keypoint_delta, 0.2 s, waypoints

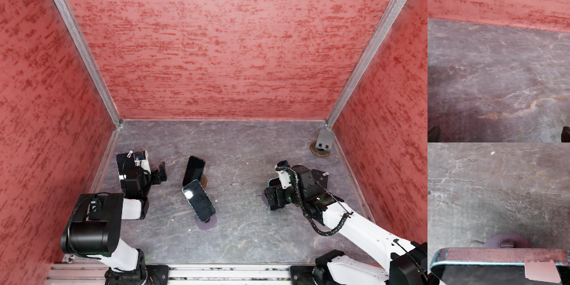R 247 776 403, -23 76 61, 95 4 30, 95. L -255 777 511, 1 35 94, 99 -10 2, 95. Camera 881, 0 78 63, 100 0 0

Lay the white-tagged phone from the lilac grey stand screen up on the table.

R500500500538502512462498488 L500500500
